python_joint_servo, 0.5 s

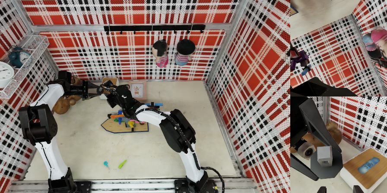R joints 46 121 89 18 -2 -6, 443 144 226, 67 71 -23, 74 -67 9, 28. L joints 7 117 99 -48 70 -89, 464 202 218, 25 -91 -33, 91 10 41, 40. Camera -133 -64 879, 64 0 -77, -1 -100 -1
right.servo_j([0.796, 2.104, 1.550, 0.321, -0.031, -0.099])
right.gripper.move(0.028)
left.servo_j([0.125, 2.045, 1.723, -0.842, 1.215, -1.545])
left.gripper.move(0.040)

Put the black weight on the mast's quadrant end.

right.servo_j([0.792, 1.979, 1.398, 0.340, -0.025, -0.105])
right.gripper.move(0.029)
left.servo_j([0.183, 1.959, 1.673, -0.776, 1.150, -1.592])
left.gripper.move(0.000)
